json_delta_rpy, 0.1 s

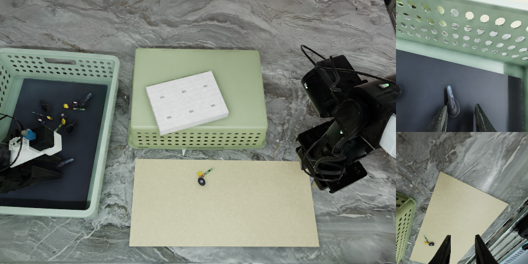R 210 -231 117, -1 1 -100, -91 -42 0, 30. L 257 242 30, 10 -71 -69, -98 -17 3, 33. Camera 4 9 712, 43 -6 -90, -3 -100 6

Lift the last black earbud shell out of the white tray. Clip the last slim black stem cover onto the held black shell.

{"left": {"position": {"x": 1.1, "y": -2.4, "z": 12.5}, "rotation": {"roll": 1.3, "pitch": -1.5, "yaw": -3.0}, "grip": 0.37}}
